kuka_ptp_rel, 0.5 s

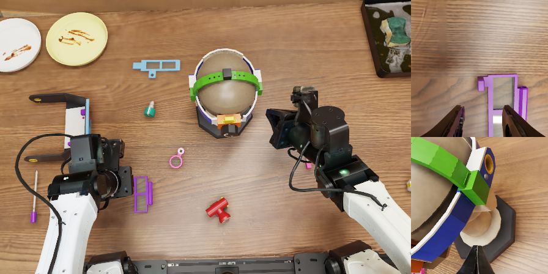R joints 16 69 32 5 -15 23, 339 -105 158, 73 48 -49, 26 -85 -45, 0. L joints 7 66 35 -45 7 3, 218 252 66, 26 -10 -96, 2 -99 11, 31. Camera 36 34 888, 33 1 -94, -3 -100 -3

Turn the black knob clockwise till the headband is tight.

R: PTP_REL {A1 -1.18, A2 4.27, A3 0.80, A4 3.20, A5 -1.70, A6 -1.68}
L: PTP_REL {A1 0.04, A2 -0.03, A3 0.01, A4 0.00, A5 0.11, A6 0.12}
L: GRIP(32.2)
